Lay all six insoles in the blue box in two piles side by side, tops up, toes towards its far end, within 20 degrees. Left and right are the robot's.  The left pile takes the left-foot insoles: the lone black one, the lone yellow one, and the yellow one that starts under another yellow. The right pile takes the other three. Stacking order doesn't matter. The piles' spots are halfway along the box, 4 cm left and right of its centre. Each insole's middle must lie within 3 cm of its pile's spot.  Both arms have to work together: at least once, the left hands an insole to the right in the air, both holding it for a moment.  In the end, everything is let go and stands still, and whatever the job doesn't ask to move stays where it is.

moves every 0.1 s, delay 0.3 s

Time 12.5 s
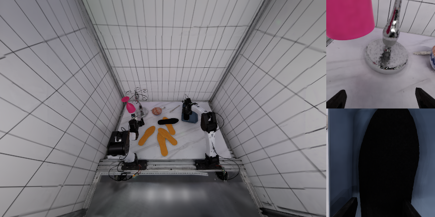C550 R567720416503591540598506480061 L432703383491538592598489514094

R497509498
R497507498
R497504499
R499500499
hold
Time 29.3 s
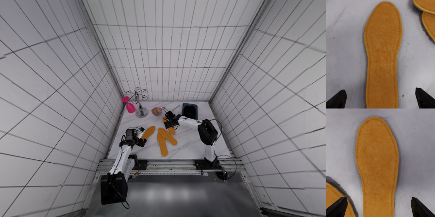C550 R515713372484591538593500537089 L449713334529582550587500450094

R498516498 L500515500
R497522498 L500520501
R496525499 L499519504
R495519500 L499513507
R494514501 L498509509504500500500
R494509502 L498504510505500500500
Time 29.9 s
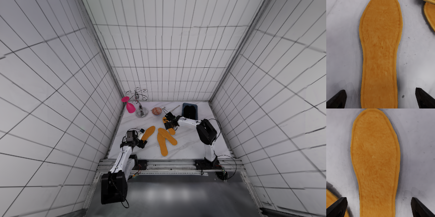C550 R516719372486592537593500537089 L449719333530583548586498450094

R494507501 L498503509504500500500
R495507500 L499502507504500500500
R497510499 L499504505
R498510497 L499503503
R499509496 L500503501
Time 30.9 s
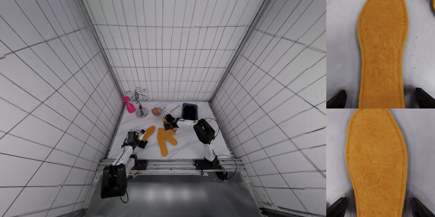C550 R515724373484590540593501536089 L449723335530580551586500449094

R502509493496499498460 L499503497498500501460
R503509493496499498460 L499503497498500501460
R503509493496499498460 L498502497498499501460
R503501493496499498460 L498493497498499501460
R503493493496499498490 L499484497498499500460
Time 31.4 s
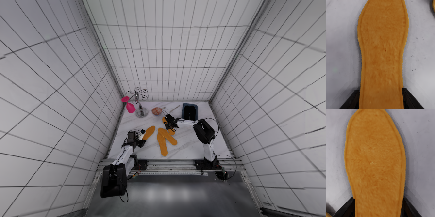C550 R514724373484590541593501536062 L449723335530580552586500449057

R505477496497499498490 L501466497
R506461498497499499490 L505451499
R511451503 L511440505
R514442510 L517441504
R512440514504500503490 L516457499
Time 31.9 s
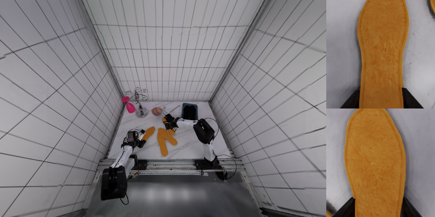C550 R515723372485591538593500536062 L449720333529583548586498450056

R511440517507500505490 L511467499499497499490
R505448514507500506490 L504478500500496499490
R501457511507499506490 L501483503502496499490
R498461511507499506490 L500485506504497499490
R497462512508499506490 L501484508505498499490
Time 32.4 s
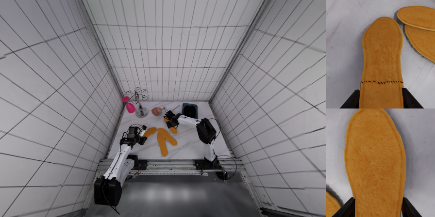C550 R519716372490594531593498537062 L455704333530583547585499447056

R496462513509500507490 L502483509506499499490
R496462514509500507490 L503483510507500499490
R496464513509500507490 L502484509506500499490
R496472510507500505490 L501489507505500499490
R497485506504500503490 L501494505503500499490
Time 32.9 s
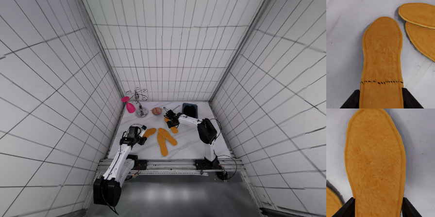C550 R520714372490595531593498537062 L454703333528584545586498450056

R497497503 L501497503
R499504500 L501498503
R500504500 L501499502
R500504500
R500504500
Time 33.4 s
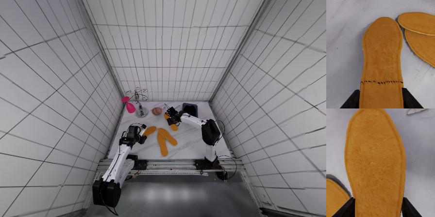C550 R519705375484591537593501537062 L455700334529582549587499450056

R500504500
R500504499
R500504499
R500504499
R500504500
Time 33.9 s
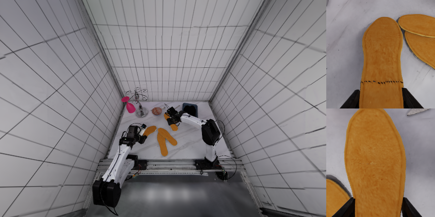C550 R519705375484591538593501537062 L455700335529582550586500450056

R510503504500503499490 L510496500
R519501510500505499490 L519492502
R537498519500510499490 L537485505500501500490
R553496526500514498490 L546479510
R566495531500517498490 L559481514501496501490
R572494533500519497490 L564486518501493502490
R575493533500519497490 L568491521502492502490
R575493533500519496490 L569493523503491501490
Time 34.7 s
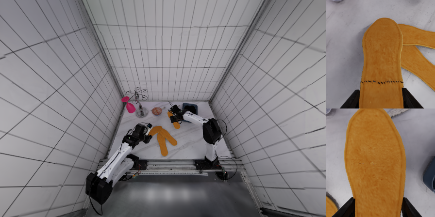C550 R530705383488591539596501527062 L470695334535581546581498441056

R574493536500519496490 L570494524504491500490
R573497536499519496490 L573492524505492498490
R571502533497518496490 L570493522505494499490
R570504529496518496490 L565496519504495499490
R559512523496515496490 L553497516504496500490
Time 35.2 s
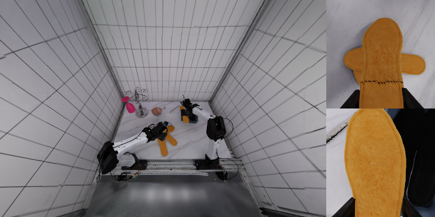C550 R560702399501590543600500498062 L502694338534584542579498439056

R548520517496512497490 L544499514503496501490
R529532506496508497490 L530501511503496502490
R514537501497504498490 L521503508503497503490
R503537500 L507505505502497504490
R501538500 L500506504502497505490
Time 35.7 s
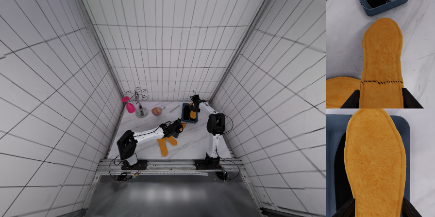C550 R586705412513591540597497476062 L528692343537582544579497439056

R501534501 L496506504501497505490
R501529501 L495507503501498505490
R501518502501501499514 L495508502501498505490
R501511502501501499511 L495508502501498506490
R501508500500501499510 L495507502501498505490
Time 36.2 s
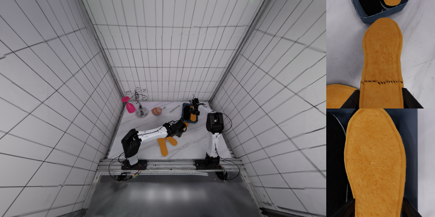C550 R588718411514592538597496475062 L533691344538581545580496440056

R501509497 L497505501501499504490
R501510495497501499500 L498501501
R501511494497501499500
R501510494497501499500
R501507495
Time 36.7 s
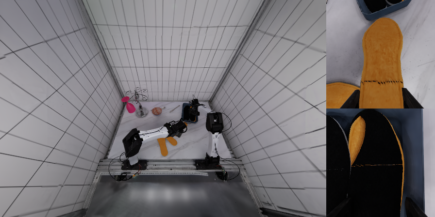C550 R588719413514590541597497475073 L532693345533582546581500441056

R501504496
R501504496
R501504496
R501504496
R501504497
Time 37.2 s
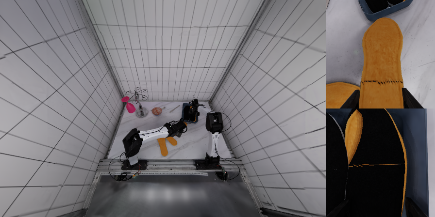C550 R588720412514591540597496474073 L531693345533582547581501442056

R501504497
R501504497
R501504497
R501504497
R501504497
R500493497
R499483496
R498467496
R497451498
R495443502
R493437506505499502500
R485441498504501503507
R478444489503503504507
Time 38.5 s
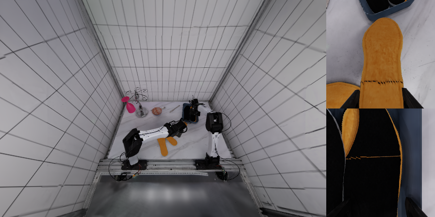C550 R589718409517593533596492474073 L532693345533582547581501442056

R464446472499508507515
R454444459497512509511
R445443447495516512509
R441446439494519513500
R441453436493521515500
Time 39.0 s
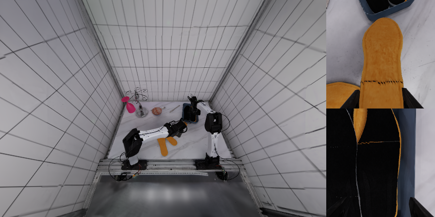C550 R583710403518596523595489471086 L532693345533582547581501442056

R442461436492522517500
R449468442493520517500
R456472448493519516500
R466474461496515514500
R472474472499513513500
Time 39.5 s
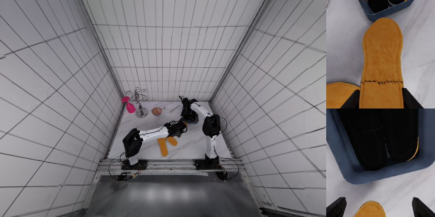C550 R561701381513599506589491456092 L532693345533582547581501442056

R480474483501509511500
R486473491503506510500
R489473496505503509500
R490473498506502509500
R491474499506501508500
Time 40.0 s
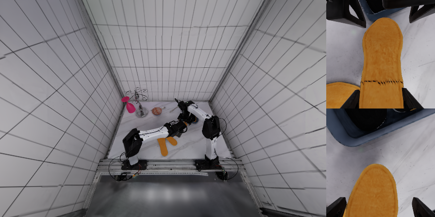C550 R552701368507600495582491444092 L532693345533582547581501442056

R491474499506501508500
R492477500505500507500
R494483500504500505500
R496491501502500503500
R497496502
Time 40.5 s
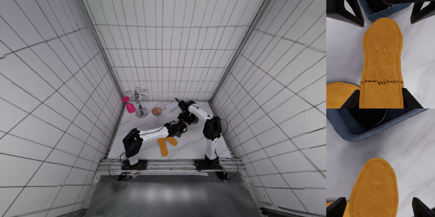C550 R551697367503600496581495441092 L532693345533582547581501442056

R499499502
R500499502
hold
hold
hold
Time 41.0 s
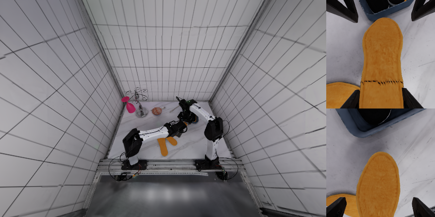C550 R549694367499600499581500441092 L532693345533582547581501442056

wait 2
R497512497
R494522495
R493532493
R493535495
R494529501503501501500
R495523505504502502500
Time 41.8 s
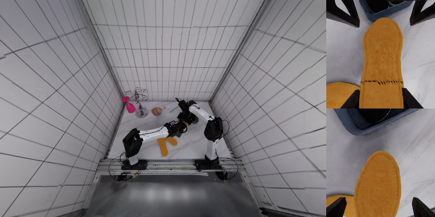C550 R549698365500600497581498442092 L532693345533582547581501442056

R496513507505502502500
R497508505504501501500
R498504503503500501460
R499503501502500501460
R500503500501500500460
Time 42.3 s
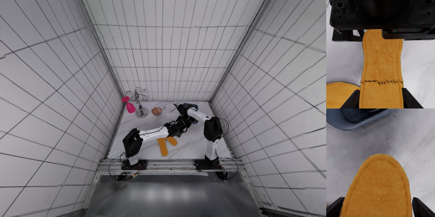C550 R547707364500600497581498441092 L532693345533582547581501441056

R499502500501500500460
R499502501501500500460
hold
hold
hold
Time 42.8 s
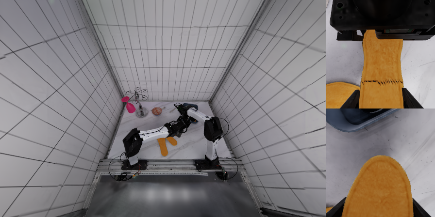C550 R547708365500600498581499441079 L531693345532582547581501442056

hold
hold
L500498500500500499539
L500498500500500499539
L500498500500500499532
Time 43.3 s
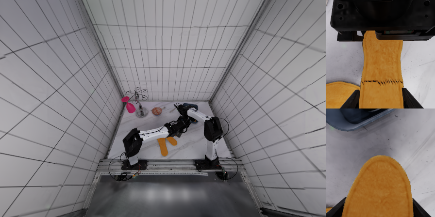C550 R547708364500600498580499441079 L531693345532582547581501441056

R502500499
R506491505500499499490 L495495496
R509483513502498498490 L493490493
R516469530505495497490 L489481487
R521460544508492495490 L485473482
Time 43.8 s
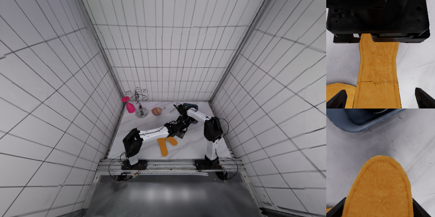C550 R546708365499600500581500441079 L532693345534582547581500441093

R532466560509489492490 L484471483
R540479566509487489490 L484473485
R543497571509485488490 L475484493500498502500
R544507574511483488490 L467493498499497503500
R542514577512482489490 L449499505499497504500
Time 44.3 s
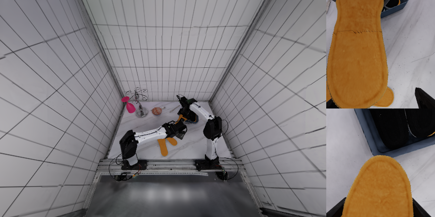C550 R550692382500599516584509447079 L531685340536581546580499440093

R539516582515482491490 L435505510499498504500
R535526582515482493490 L420509514499499505500
R532536579514483494490 L417508515499501504500
R524547563511486496490 L419508514499503503500
R516553550508489497490 L422510513498505503500
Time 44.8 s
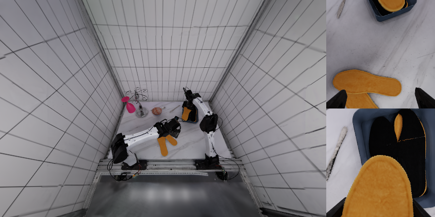C550 R566693411506594532593507463079 L516681342535580548582498443093

R507551532505492499490 L430517509498507503500
R502547523504494501490 L437523505497509503500
R499543515502496501490 L450526501497510503500
R499536513501497502490 L461524500498510502500
R500524513502498502514 L476519499499509500500
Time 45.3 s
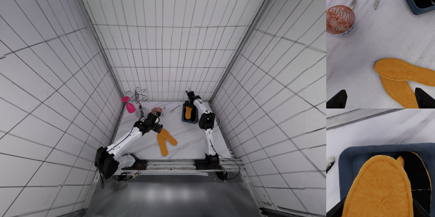C550 R576709428507591541597504475079 L482682352531580551586500448093

R500519510502498502511 L484515498499508499500
R501517508501499502510 L493510497500507499500
R501516506 L498507496500505499500
R501513506 L501506495499504499500
R501513506 L501506495
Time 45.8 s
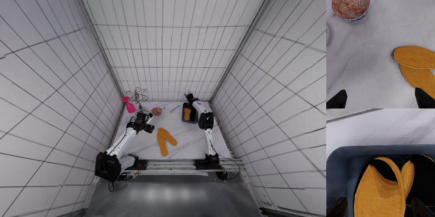C550 R575716430507590542597504477089 L467688354531582548583500445093

R500513504 L500506495
R500511502 L499506495
R500505501 L499505496
R501502501 L499503497
R501502500 L500501498
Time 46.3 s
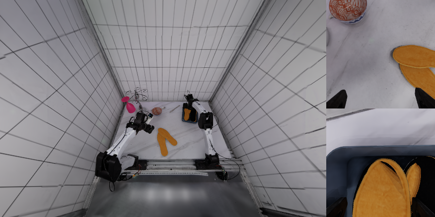C550 R574719431505590543597505478089 L467689354534582547581500442093

R501502500
R501502500
R501502500
R501502500
R501502500
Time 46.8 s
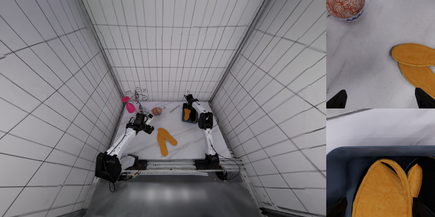C550 R574719432505590543597505478089 L467690353534582546581499441093

R501502499
R501502499
R500502499
R501493498
R501483498
R502469496501500500500
R502455495
R501449494
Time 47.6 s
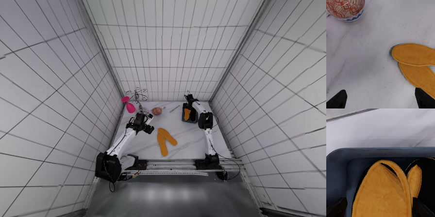C550 R575719432505590543597506478089 L467690353534582546581499441093

R500443496503499500500
R494459484502496499500
R488480470498494499500
R476490450496488498500
R464470450504484500500
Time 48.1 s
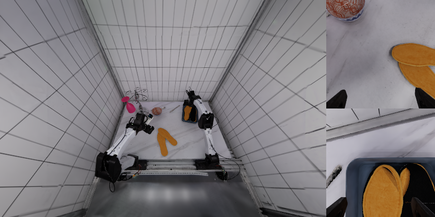C550 R575706433503588547597508479089 L467690353534582546581499441093

R448454447511479501500
R439448446514475502500
R439455443514474502500
R442465440511475502500
R445472437509475502500
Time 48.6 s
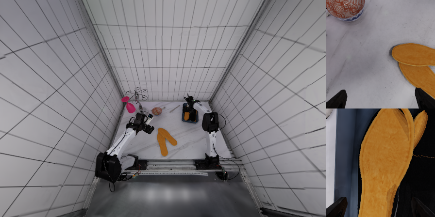C550 R568712409500594533600502493089 L467690353534582546581499441093

R446475436508476502500
R446475434507475502495
R446475432507476502495
R447479431507476502500
R449483429506477502500
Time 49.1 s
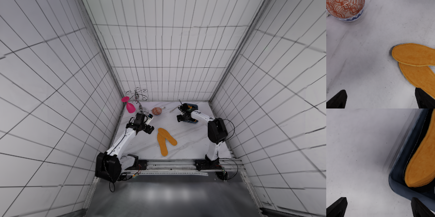C550 R546708381488593534597503526088 L467690353534582546581499441093

R455494433505479501500
R459502438505481502500
R468509451505486502500
R474510462506490503500
R480503478506494504500
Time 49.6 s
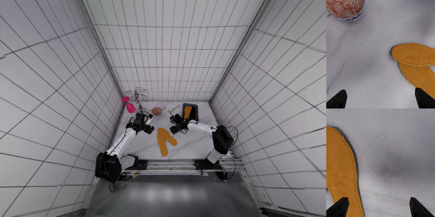C550 R525708352478593528582502557085 L467690353534582546581499441093

R484499486506496504500
R489494495506499504500
R494494498505500503500
R498493499504501502500
R499493499504501501500
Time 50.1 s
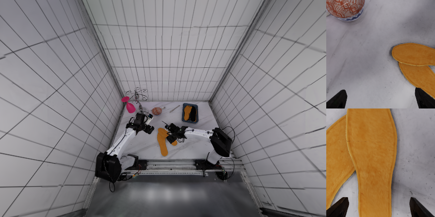C550 R516715338473593525572502569085 L467690353534582546581499441093

R500493498503501501500
R500494498503501501500
R500493498
R500492500502501502500
R499491501502501502500
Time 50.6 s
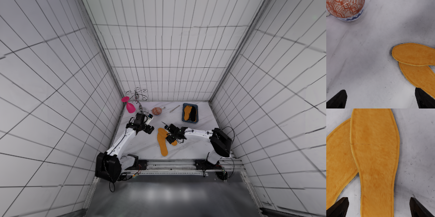C550 R515715338473592527572501569085 L467690353534582546581499441093

R499492501
R499496500
hold
hold
hold
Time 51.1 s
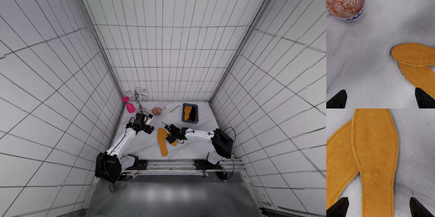C550 R515714338472591529573501568085 L467690353534582546581499441093

R499509499
R497518497
R497526497
R497531498
R498530500
R498525501
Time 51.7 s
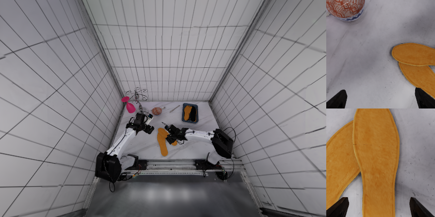C550 R515715337471591530573501569085 L467690353534582546581499441093

R498519501
R498516502
R499516501
R500517500
R501515500
